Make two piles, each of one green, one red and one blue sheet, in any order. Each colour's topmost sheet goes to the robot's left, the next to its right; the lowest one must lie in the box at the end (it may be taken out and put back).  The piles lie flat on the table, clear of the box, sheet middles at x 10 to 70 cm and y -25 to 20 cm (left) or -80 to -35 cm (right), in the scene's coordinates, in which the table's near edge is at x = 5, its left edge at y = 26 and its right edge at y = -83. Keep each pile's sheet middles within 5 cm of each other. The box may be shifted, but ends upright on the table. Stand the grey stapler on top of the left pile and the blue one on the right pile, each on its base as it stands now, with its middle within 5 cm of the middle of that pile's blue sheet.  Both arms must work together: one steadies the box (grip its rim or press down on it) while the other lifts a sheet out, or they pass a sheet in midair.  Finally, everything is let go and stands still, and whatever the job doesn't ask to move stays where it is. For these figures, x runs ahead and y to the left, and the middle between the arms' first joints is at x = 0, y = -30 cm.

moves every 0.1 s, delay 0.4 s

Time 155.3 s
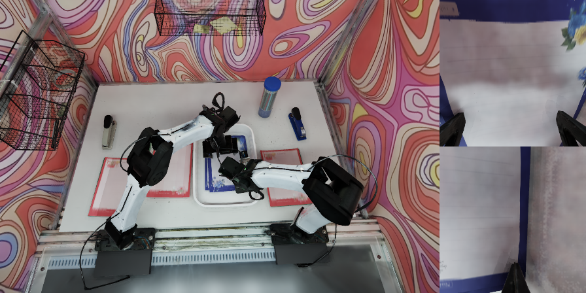C561 R534723332514595528598482512000 L507720361517598500598483510091

R499509500 L498512499
R499509500 L498512499
R499509500 L498512499
R499509500 L498512499
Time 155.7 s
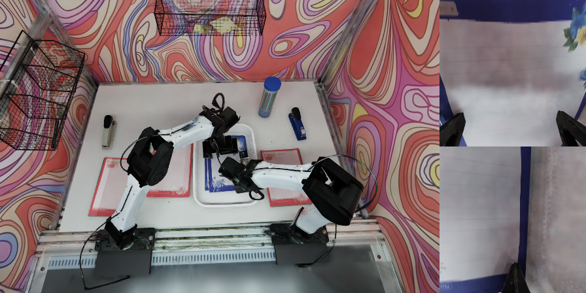C561 R534723332514595529598482512000 L507720361517598500598483510091

R499509500 L498511499
R499509500 L498511499
R499509499 L498511499
R499509499 L498511499
R499509500 L498511499
R499509499 L498511499
R499510499 L503511499
R499510499 L508510500
R499510499 L518509500
R499510499 L527507501
R499510499 L534507501
R500510498 L537506499
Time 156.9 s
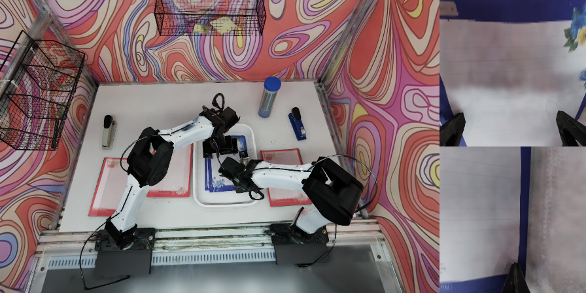C561 R534723332513595530598482512000 L507720361517598500598483510091

R500510498 L525507497
R501510497 L513507496
R501510497 L504508495
R501510497 L502508495
